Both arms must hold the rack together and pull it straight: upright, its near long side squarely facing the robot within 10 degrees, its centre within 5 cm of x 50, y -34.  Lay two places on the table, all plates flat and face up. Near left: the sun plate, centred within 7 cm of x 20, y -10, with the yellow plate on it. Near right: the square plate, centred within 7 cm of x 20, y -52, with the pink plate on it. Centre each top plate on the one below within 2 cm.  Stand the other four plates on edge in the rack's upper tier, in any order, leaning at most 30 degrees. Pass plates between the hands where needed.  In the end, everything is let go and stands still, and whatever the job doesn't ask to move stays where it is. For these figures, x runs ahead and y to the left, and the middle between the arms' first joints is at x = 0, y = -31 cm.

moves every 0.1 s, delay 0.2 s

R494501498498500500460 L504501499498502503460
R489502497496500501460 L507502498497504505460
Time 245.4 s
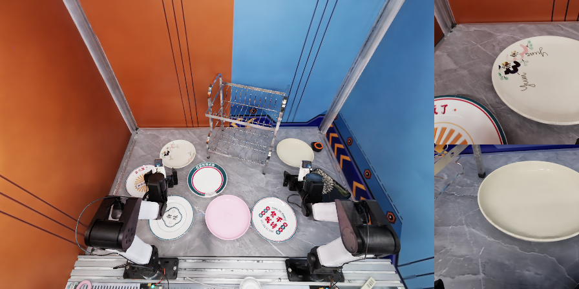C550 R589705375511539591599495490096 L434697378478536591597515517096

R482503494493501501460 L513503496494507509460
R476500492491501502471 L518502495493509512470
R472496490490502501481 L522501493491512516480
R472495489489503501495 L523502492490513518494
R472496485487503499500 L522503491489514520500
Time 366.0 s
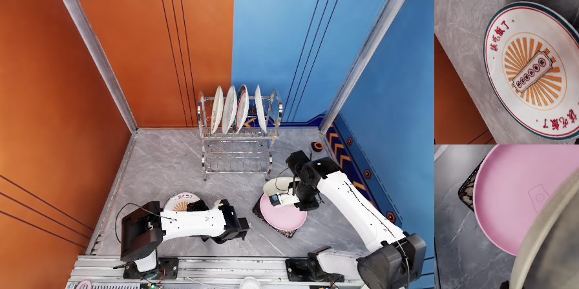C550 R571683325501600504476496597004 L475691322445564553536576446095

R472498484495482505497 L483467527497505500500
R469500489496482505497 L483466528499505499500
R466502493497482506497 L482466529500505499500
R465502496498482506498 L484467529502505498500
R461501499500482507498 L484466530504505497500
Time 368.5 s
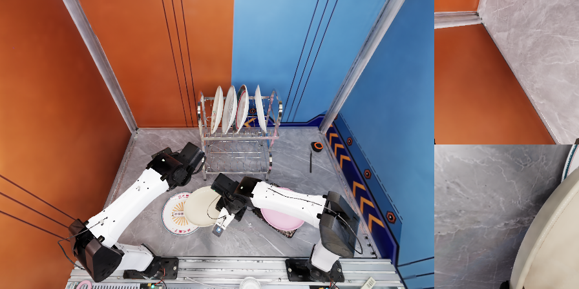C550 R500700326468594507415468542004 L450656354447558562533581452095

R456502507509493508498
R459501506508493508498
R470497505507495507498
R473494506506496506498
R475494506506497506498
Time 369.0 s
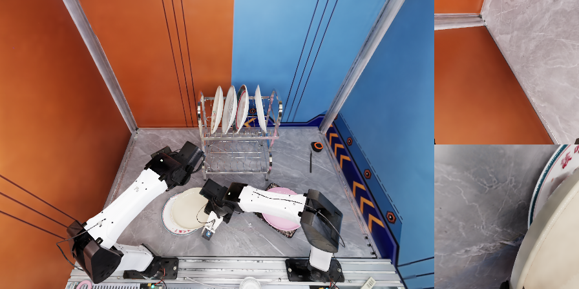C550 R489705327463592510414462534004 L450656354448558563533582452095

R475496505505497505498
R477497503505497505498
R479496503505497505498
R479494504505497505498
R479494504504497505498
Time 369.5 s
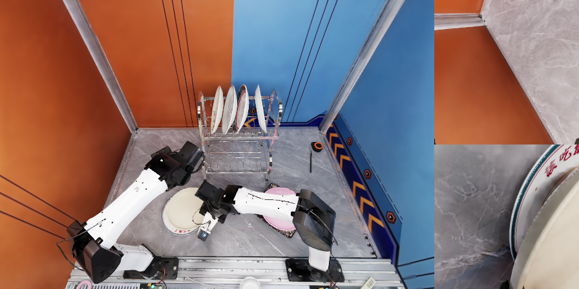C550 R485707328460591512415458531004 L450656354448558563533582452095

R479495503504497504498
R482494503504497504498
R484492502504497504498
R487491503503498504498
R488491503503498503498
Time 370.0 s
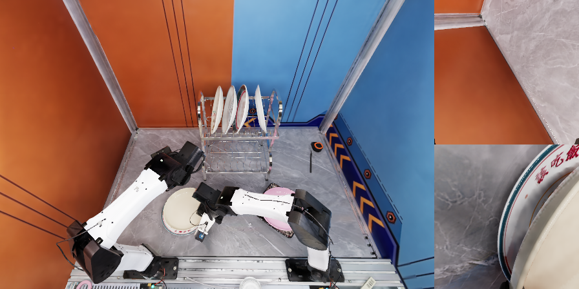C550 R482708328458590512415457530004 L450656354448558563533582452095

R488492503503498503498
R489492502503498503498
R491493502503499503498
R494496501
R497498501
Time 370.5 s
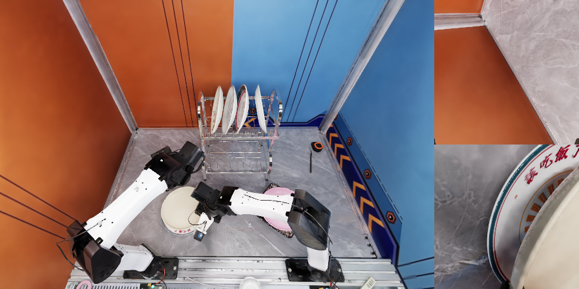C550 R480706329456589514415454528004 L450656354448558563533582452095

R498498501
hold
hold
hold
hold
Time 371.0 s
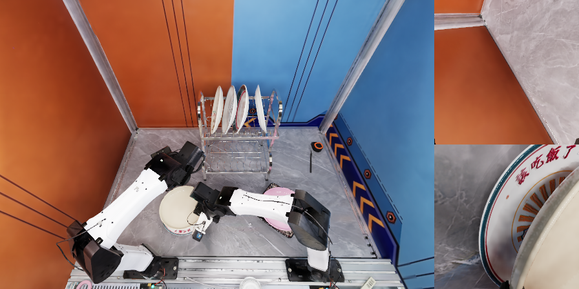C550 R479706329455588515416453527004 L450656354447558563533582452095

hold
R502507498503500500498
R504513496506501500498
R505520496505501500498
R508524497503501499497
R505519502
R503517503
R504517502
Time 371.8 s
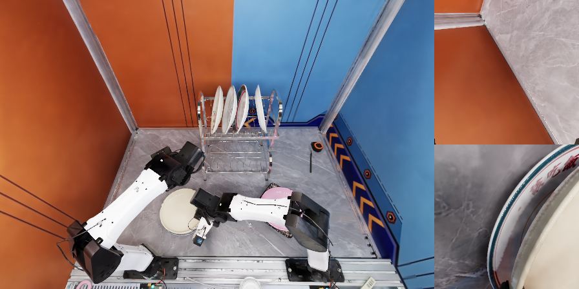C550 R479710328455587519416451523004 L450656354447558562533581452095

R506519500
R507517500499502498498
R508515499499501498498
R508512499498501497516
R509511499498501497516
